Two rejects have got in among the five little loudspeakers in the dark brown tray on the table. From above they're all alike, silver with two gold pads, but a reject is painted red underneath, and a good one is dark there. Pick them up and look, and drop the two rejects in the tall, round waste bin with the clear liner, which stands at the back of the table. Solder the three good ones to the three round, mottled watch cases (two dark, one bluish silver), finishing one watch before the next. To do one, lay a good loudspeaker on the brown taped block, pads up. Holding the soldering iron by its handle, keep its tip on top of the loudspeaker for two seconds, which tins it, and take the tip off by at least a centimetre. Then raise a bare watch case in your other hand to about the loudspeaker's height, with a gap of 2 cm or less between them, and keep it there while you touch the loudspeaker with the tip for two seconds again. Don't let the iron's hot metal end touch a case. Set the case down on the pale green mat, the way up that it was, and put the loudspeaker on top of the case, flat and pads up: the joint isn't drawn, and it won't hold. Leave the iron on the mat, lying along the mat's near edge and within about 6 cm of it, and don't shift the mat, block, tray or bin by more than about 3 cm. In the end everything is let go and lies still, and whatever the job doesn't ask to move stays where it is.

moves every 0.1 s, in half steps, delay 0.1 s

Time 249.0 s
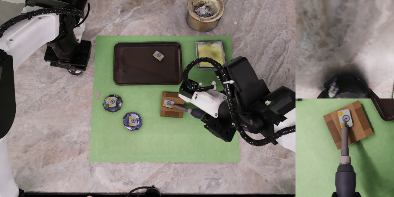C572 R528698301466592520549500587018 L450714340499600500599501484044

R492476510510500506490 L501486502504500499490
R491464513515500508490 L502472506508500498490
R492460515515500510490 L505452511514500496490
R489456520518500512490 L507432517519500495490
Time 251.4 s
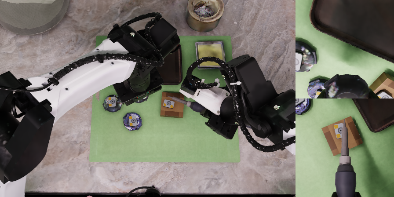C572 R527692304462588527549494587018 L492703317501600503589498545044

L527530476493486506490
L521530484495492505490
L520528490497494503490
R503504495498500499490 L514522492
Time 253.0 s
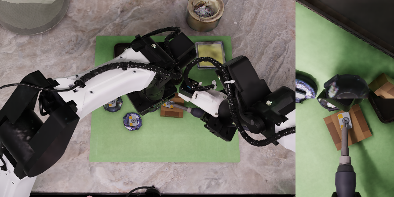C572 R528697302465591520549499587018 L498710313499600500586501552044

R505510495
R505510495
R505510497
R505510497
R505508497
R503504497
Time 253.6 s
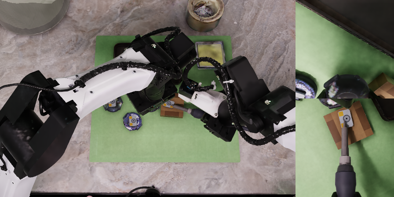C572 R528698301466592519549500587018 L498710313499600500586501552044

R503504497
R503504497
R503504497
R503504497
R503504497
R503504497
R503502497
R504504499
R504504499
R504502499
R502502499
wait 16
R497494505505500503490
R494488510508500506490
R493476512512500507490
R492466515515500510490
R491454513517494516490 L496488501
R489444511519486524490 L492478502
R474450497521476534490 L477456492503500497490
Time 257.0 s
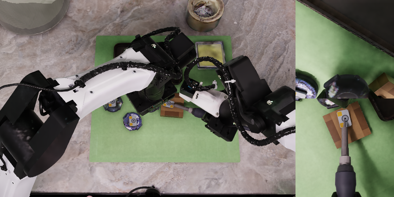C572 R528696302465591521549499587018 L498710313498600499586502552044

R456462477522466542490 L462436483505500495490
R454472477518470537490 L464440483505502495490
R450474484521470538490 L452458469
R444472492525472539490 L442486453501502498490
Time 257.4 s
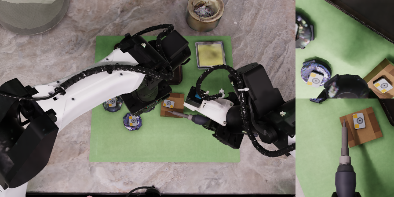C572 R528696297454587519540502592018 L495702311501600502586498552044

R443476488526470543490 L427502437502502499490
R443474486526468545490 L433498442505500495490
R439470487527466547490 L445496449510500489490
R439466489529466546490 L453500455510500489490
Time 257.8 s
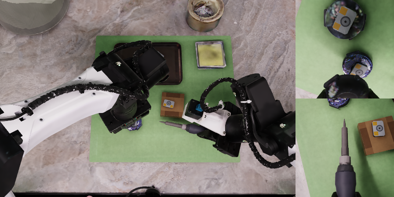C572 R525699292443580515530504595018 L482701300499600500586500552044

R439466489529466546490 L461526463510502491490
R441466489528468544490 L472542474508500492490
R446464492527470540490 L481546484508500492490
R450472491525472539490 L492544494503500497490
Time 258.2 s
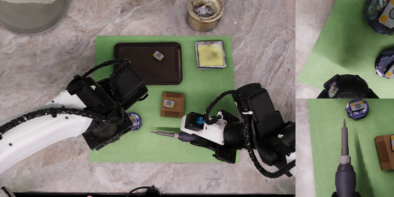C572 R520701288431571512519503598018 L474705293501600502586498552044

R452476492524474537490 L502534501502500499490
R459476494523478533490 L506526507500500500490
R463474500522482527490 L501526502497500503490
R465470507521486525490 L500520500
